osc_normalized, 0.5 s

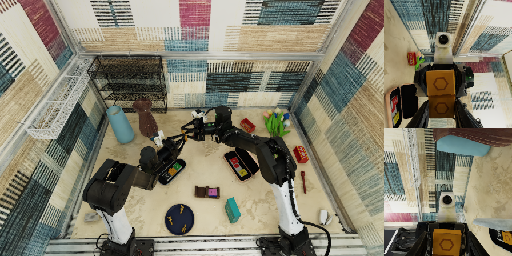R 434 85 186, -7 99 -8, 5 -7 -100, 50. L 395 91 186, 69 -72 8, -4 8 100, 31. Camera -108 54 875, 63 0 -77, -1 -100 -1

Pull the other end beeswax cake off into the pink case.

[0.000, 0.000, 0.004, 0.001, 0.002, 0.014, 0.84, 0.001, 0.001, 0.007, 0.000, 0.000, 0.000, 1.00]
